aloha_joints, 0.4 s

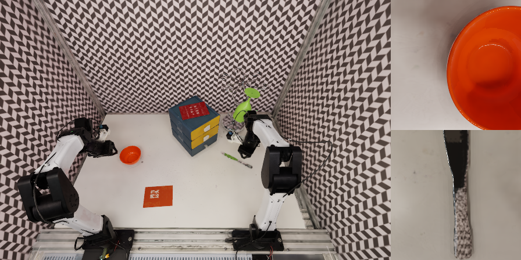R joints 0 109 89 -69 -1 -56, 361 -302 104, 1 1 -100, 83 -56 1, 43. L joints 15 91 72 -54 14 11, 345 357 140, 34 -16 -93, 1 -99 17, 44. Camera -118 -63 870, 64 1 -77, 1 -100 -1
[0.256, 1.584, 1.265, -0.943, 0.241, 0.183, 0.47, 0.008, 1.903, 1.551, -1.199, -0.009, -0.974, 0.46]

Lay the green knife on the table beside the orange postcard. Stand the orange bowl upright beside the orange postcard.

[0.206, 1.789, 1.219, -0.667, 0.225, 0.133, 0.49, 0.045, 2.057, 1.432, -0.927, -0.005, -0.980, 0.45]
